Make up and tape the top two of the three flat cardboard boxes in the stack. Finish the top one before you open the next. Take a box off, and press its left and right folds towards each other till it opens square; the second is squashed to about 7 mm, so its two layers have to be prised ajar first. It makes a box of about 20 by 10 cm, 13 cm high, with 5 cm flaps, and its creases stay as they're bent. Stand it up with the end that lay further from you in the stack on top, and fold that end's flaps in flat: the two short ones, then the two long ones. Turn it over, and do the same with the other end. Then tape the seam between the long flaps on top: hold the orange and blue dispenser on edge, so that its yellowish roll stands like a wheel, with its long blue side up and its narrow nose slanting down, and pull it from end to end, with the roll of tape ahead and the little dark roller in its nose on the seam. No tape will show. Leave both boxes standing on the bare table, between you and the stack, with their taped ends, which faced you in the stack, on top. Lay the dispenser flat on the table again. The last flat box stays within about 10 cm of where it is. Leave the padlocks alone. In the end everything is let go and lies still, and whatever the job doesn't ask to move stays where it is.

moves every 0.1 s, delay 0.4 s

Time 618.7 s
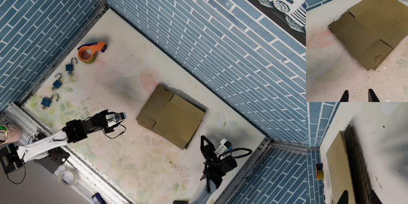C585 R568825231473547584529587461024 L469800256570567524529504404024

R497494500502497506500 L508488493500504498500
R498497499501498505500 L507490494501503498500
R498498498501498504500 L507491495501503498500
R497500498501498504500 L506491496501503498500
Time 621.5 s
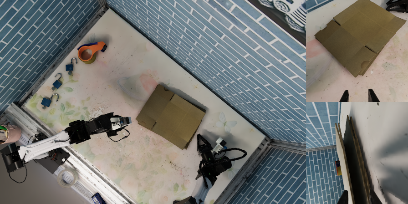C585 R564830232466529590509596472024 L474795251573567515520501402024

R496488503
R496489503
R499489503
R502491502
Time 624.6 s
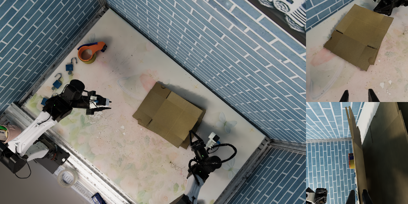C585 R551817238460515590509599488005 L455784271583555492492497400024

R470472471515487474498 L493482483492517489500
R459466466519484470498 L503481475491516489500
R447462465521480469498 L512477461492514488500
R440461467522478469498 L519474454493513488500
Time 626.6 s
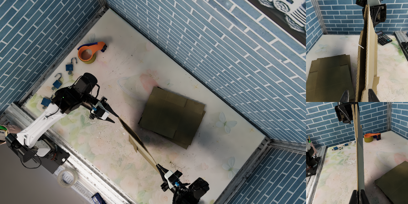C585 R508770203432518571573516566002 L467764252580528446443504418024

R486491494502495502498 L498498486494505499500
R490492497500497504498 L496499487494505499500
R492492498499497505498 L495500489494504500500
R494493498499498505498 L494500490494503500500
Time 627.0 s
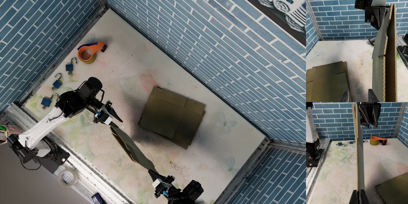C585 R500764199428521566568499574002 L471761247578525442439505421024

R495493499498498505498 L494500491494503500500
R495494499498499506498 L494501491494503500500
R495494499498499506498 L494500491495503500500
R496495499498499506498 L494500490495503500500
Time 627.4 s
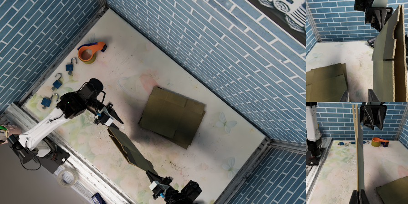C585 R498764198427521565566495575002 L471761246577524441438505422024

R497495499498499505498 L494498492496503500500
R498495500499499505498 L495496494497502499500
R499497501500499504498 L496495496
R500500502500500503498 L497497497
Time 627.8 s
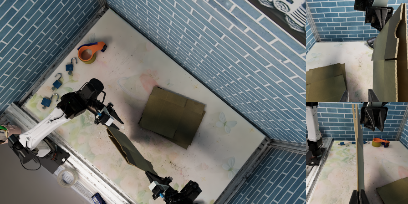C585 R498763198427521565565496576002 L471762245577523440438503422024

hold
hold
L501503501
L501502502
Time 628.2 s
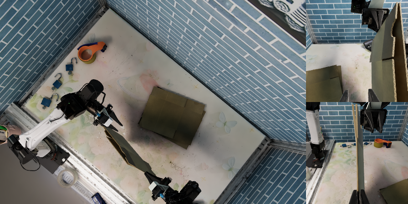C585 R497762198425520564565499576002 L470761244575521438436501423024

R500502499 L501502501
R499502499 L501501501
L501501502
hold
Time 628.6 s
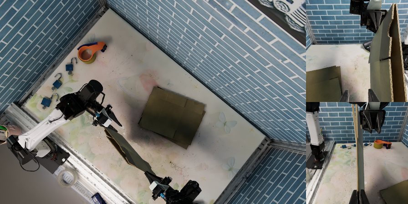C585 R497762198425519564565499576002 L470761243575520437436501423024

hold
R499499499
hold
hold
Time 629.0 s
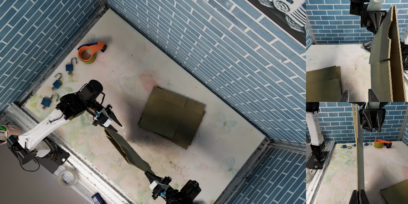C585 R497763198425518564565501576002 L470761243575520437436501423024

hold
hold
hold
L492501492502501500492
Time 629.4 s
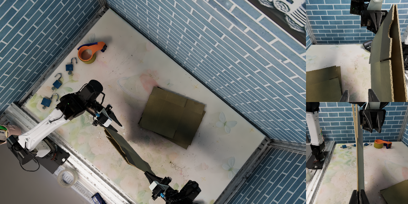C585 R497762198425518564565500576002 L470761243575520437436501423024

L483502482503502500492
L478504476503502500495
L476504474503502500500
L483503479502502500500
L490506486
L494509491500501503500
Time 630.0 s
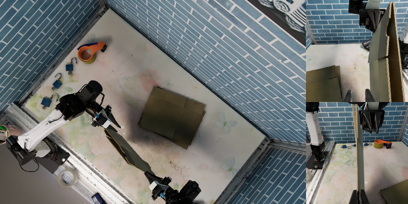C585 R497762198425518564565500576002 L468762241575521437435501424017

L496509493499501503500
L497505494
L497505495
L497505495
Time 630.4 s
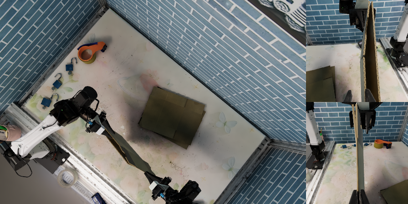C585 R497762198425518564565500576002 L463762236574521436434503425017

L497505495
L498504495
L498503496
L498500498
hold
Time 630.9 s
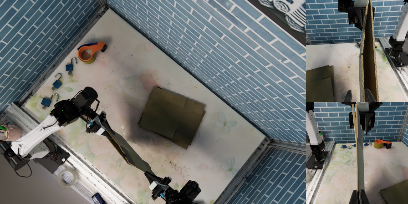C585 R497762198425518564565500576002 L463763235573521435434502425017

hold
hold
hold
hold
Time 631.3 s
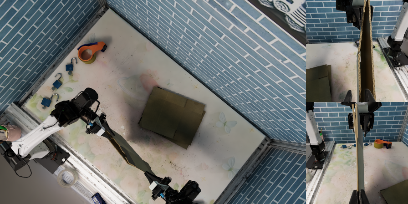C585 R497762198425518564565500576002 L462764234573522435433501426017

L508502500501498499500
L516504500502497497500
L518508496502498497500
L519507495502498497500
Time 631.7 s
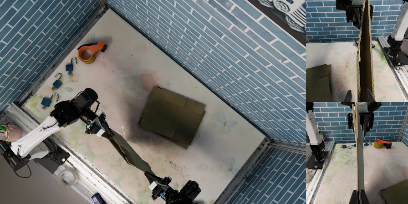C585 R497762198425518564565500576002 L462764234573522435433501426017

L515506496502499498500
L511504497
L506502498501500498500
L503503498500500499500
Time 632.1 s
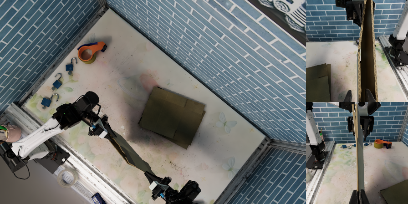C585 R497762198425518564565500576002 L465767232573523436434501425017

L502500499
L503498499
L503497499
L502497500
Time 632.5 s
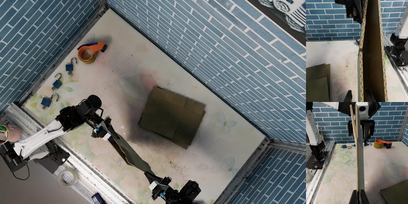C585 R497762198425518564565500576002 L467770230573523436434501425017

L502497500
L502497500
L502498500
L501499500
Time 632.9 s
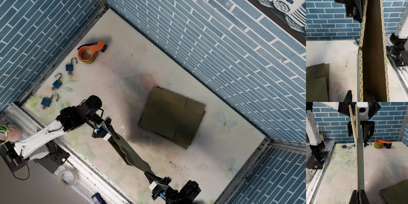C585 R497762198425518564565500576002 L467770230573523436434500425017

hold
hold
hold
L500500500500500500483
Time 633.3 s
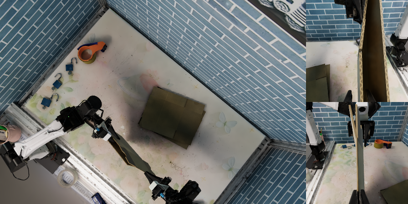C585 R497762198425518564565500576002 L467770230573523436434501425017

L500500500500500500483
hold
hold
hold
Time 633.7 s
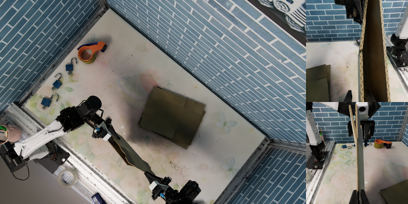C585 R497762198425518564565500576002 L467770230573522436434502425010

hold
R500500500500500500532 L499502500499500501499
R500500500500500500532 L499503500499500502499
R503506500500501499521 L501508499499501507499
R506513501 L504512499499502513499
R509519501501502498500 L507512496500503518499
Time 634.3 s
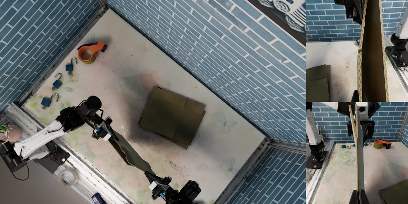C585 R497762198425519564565499576007 L467770230573522436434502425002

R511521502501503497500 L509513494502504522499
R514528503500503497527 L507514489502505526499
R517531505499504497527 L506514488502505529499
R518533504499504497513 L507515489503505529499
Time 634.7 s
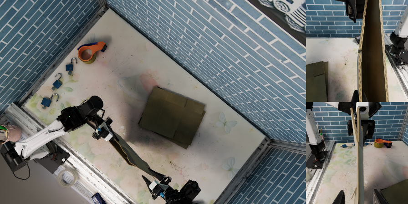C585 R497764198425519564565500576033 L468771230571527436434498425002

R516534503498504496500 L508515490503504530499
R507531492499502495500 L508518491504501527499
R498528482499501494500 L508520491504499525499
R494531477499501493500 L504522490505498525499
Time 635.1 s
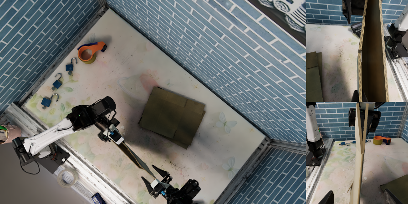C585 R499771198426519565566501575060 L474772227561544434432487428002

R492532475499501493500 L506522492505497524499
R493532476499500493500 L505522492505497524499
R494533477499500494500 L503523492505497524499
R494534478498500495500 L509522495507497521499
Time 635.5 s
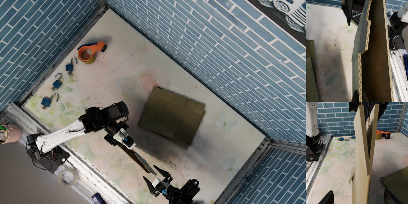C585 R499780195428521566568502573060 L479775224548560436433478429002

R494534478496501497500 L514521497508497517499
R491525487495501496500 L514509501511497504499
R488516495494501495500 L510498504513496492499
R485508499495501494500 L504495505514497488499
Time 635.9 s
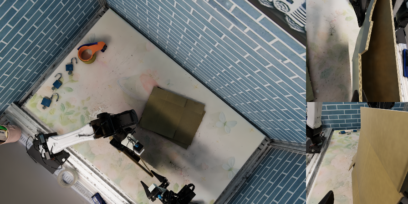C585 R496789188429523567569501573060 L482779220536572441438471427002

R484505502495501495500 L504489506515497485499
R487506503494502497500 L508487505514498484499
R490508503493503498500 L510492504513498486499
R490507507493504497500 L510496505511498489499
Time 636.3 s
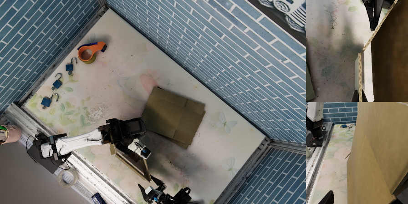C585 R493796183431527567569501572060 L485784218531579448440475425002

R488505511493504496500 L510496506509498490499
R488503512495503496500 L509495507507498492499
R492502512496503496500 L508494506506498493499
R497503512496504497500 L508493506504499494499
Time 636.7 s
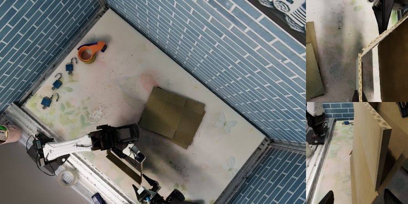C585 R486796183431532565569500573060 L483783217539582458437490423002

R498503512497503497500 L508493504503499495499
R500498513499503496500 L506493504502499496499
R501493514501502495500 L505493504502499496499
R502493512502502495500 L505493504501499496499
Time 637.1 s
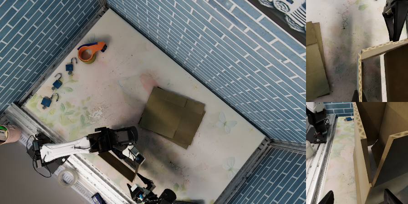C585 R480797184431537563568502573060 L484783217543582463437497422002

R502493510502502495500 L505493504501499496499
R503493510503501495500 L505493503501499496499
R503492509504501495500 L504493503501499497499
R504491509505501496500 L504493503501499497499
